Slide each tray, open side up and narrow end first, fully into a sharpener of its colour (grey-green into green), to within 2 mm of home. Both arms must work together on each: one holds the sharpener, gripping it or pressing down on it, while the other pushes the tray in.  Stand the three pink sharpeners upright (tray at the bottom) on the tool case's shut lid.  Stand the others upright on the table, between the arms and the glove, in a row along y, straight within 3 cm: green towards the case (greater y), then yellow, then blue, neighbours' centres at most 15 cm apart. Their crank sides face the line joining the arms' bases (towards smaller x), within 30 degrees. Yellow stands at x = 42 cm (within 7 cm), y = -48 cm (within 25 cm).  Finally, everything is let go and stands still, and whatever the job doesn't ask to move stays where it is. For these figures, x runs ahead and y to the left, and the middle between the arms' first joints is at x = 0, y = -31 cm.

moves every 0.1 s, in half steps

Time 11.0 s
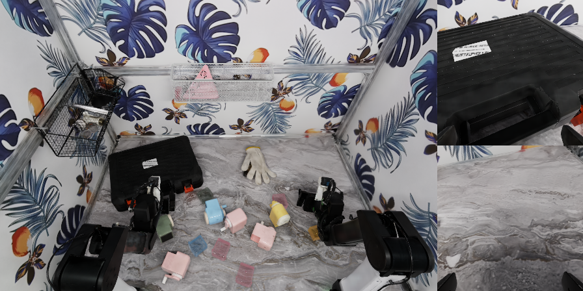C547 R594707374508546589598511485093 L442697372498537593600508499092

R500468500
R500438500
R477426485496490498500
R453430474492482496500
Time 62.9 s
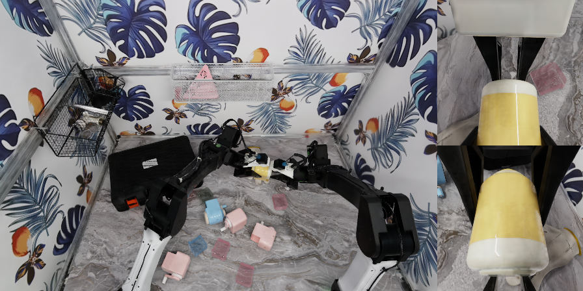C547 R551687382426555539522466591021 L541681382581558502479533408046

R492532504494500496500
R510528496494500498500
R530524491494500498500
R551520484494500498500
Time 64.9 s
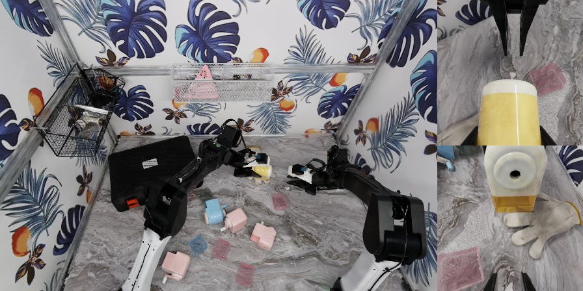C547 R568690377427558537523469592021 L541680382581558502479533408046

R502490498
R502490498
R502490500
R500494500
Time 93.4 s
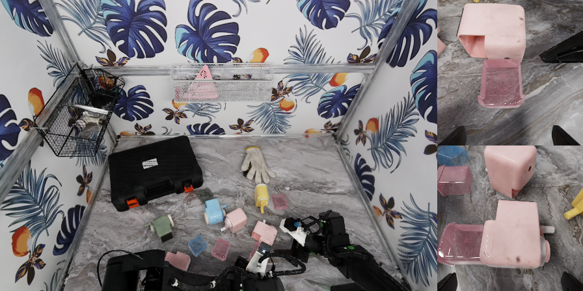C547 R552704325428559537546501589092 L531705305534572560587501451076

L500494510506494502500
L496496508506494502500
L492498506504496504500
L494500504
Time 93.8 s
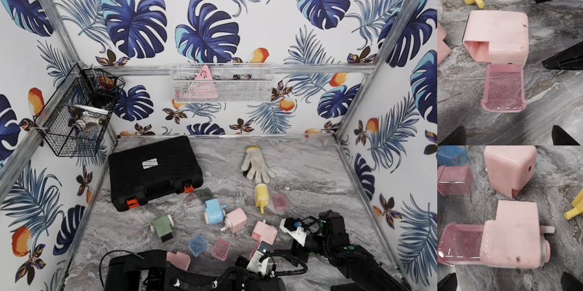C547 R552704325428559537546501589092 L531704306532571563588502453076

hold
hold
hold
hold
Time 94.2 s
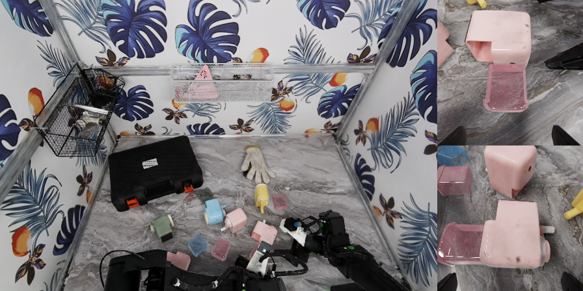C547 R552704325428559537546501589092 L531704306531571563588503453076

hold
L503518514
L505530526
L507534526
L507534526
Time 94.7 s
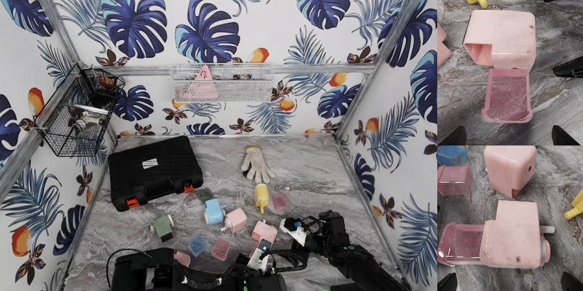C547 R552704325428559537546501589092 L532707309530570564589503455076

L507534518
L507534514
L505532512496504500500
L504528510496504500500
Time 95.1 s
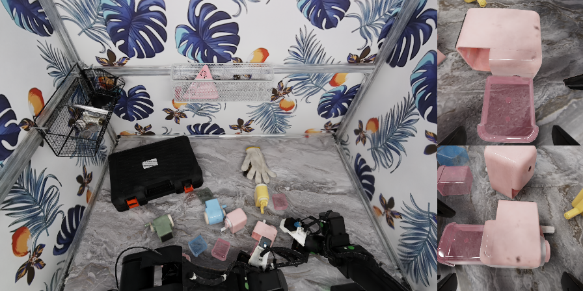C547 R552704325428559537546501589092 L533710312530570565589503455076

L504526508496504500500
L504524508496504500500
L504524508496504500500
L504522506496506500500
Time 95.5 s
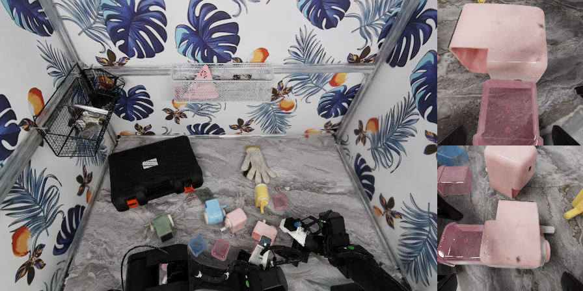C547 R552704325428559537546501589092 L534713314530570565590503456076

L502518504496506500500
L500514500496506500500
L498512498496504502500
L496514498496504502500
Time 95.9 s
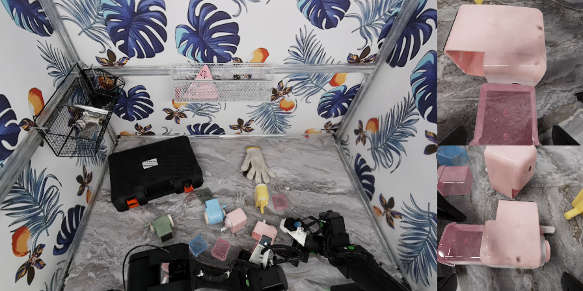C547 R552704325428559537546501589092 L534713314530570565589503455076

L496514498496504502500
L496512498496504502500
L496512498
L496508498
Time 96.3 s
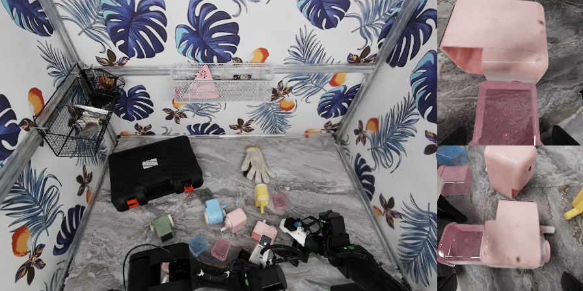C547 R552704325428559537546501589092 L534714314531571563589502454076

L498506498
hold
hold
hold
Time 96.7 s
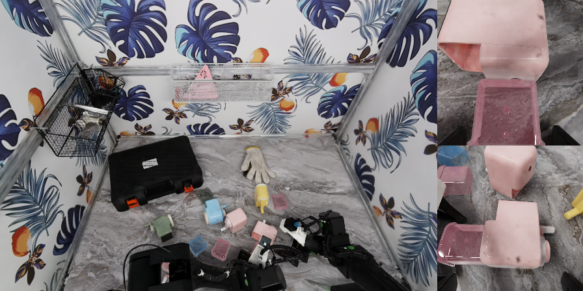C547 R552704325428559537546501589092 L534715314531572563588502453076

hold
L498500502500500500460
L498500502500500500460
L500500500500500500460
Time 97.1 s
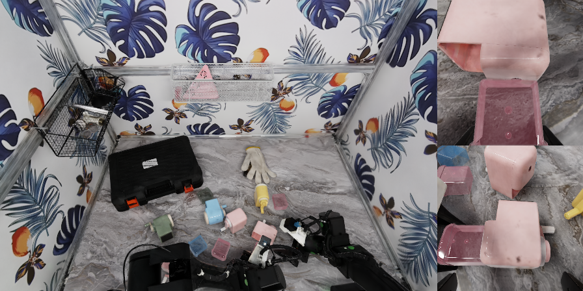C547 R552704325428559537546501589092 L534715314531571563588502453054

L500498500500500500460
L500498500500500500460
L500500500500500500460
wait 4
L484474497
L470448495
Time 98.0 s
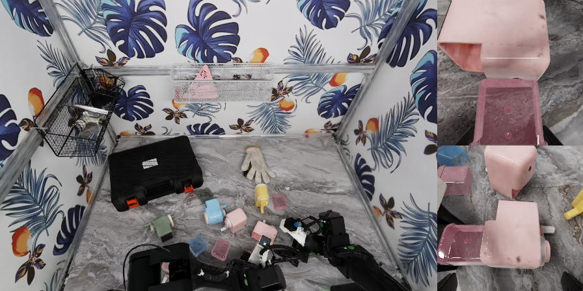C547 R552704325428559537546501589092 L533715314531572562588503453054

L466442492
L466422498512506503490
L462418502522514505490
R487518513500506498500 L458430508533520514490
